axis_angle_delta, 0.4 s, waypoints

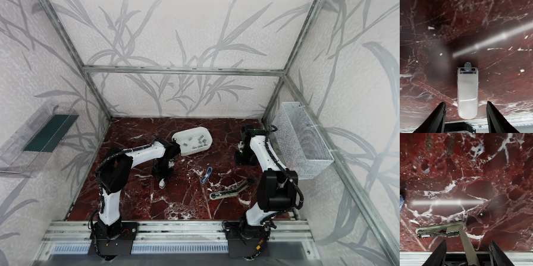R 276 -305 136, -2 0 -100, -1 -100 0, 50. L 231 117 43, -27 14 -95, -41 -91 -2, 50. Camera -130 -64 901, 63 -2 -78, -1 -100 3

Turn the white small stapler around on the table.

right position: 0.0 0.0 0.0; gripper: 5.0
left position: -0.3 0.1 -3.2; rotation: -0.54 -0.80 -0.26 1.9; gripper: 5.0
